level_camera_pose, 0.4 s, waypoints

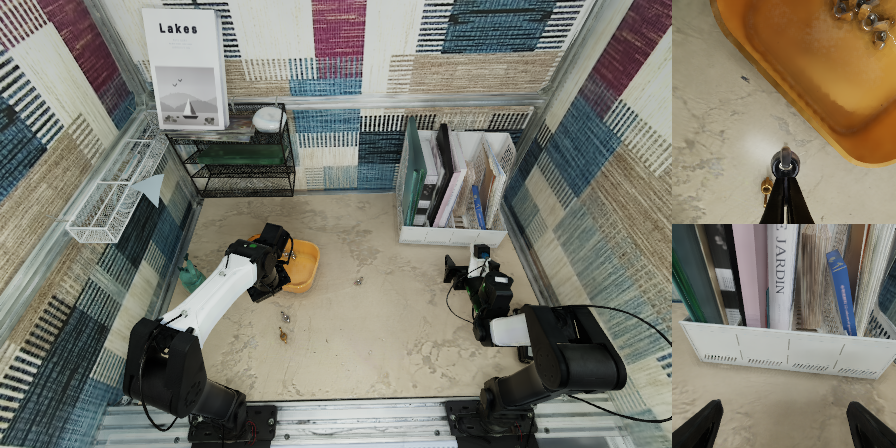R 358 781 490, 0 22 97, 100 -3 1, 89. L -187 773 393, -9 97 21, 85 -4 53, 5. Camera 891, -1 78 62, 100 1 0
R589695373500522597600497501089 L453693348491597521585496553005

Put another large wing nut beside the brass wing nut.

R590695373 L446708336486597519585502553000
